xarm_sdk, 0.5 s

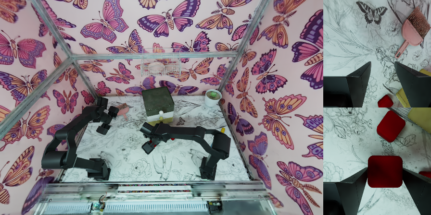R 176 3 69, 23 20 -95, 71 -70 2, 56. L 307 298 107, 32 -1 -95, 87 -38 30, 45. Camera -133 -50 799, 63 0 -77, -1 -100 -1
right.set_servo_cartesian([176.1, 3.1, 68.5, 178.7, -17.8, 46.0])
right.set_gripper_position(550)
left.set_servo_cartesian([306.9, 297.5, 107.1, 162.3, -6.4, 68.4])
left.set_gripper_position(443)

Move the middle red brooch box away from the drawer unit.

right.set_servo_cartesian([115.4, 1.4, 49.4, 180.4, -21.2, 91.2])
right.set_gripper_position(142)
left.set_servo_cartesian([306.9, 297.7, 107.0, 162.4, -6.4, 68.4])
left.set_gripper_position(446)
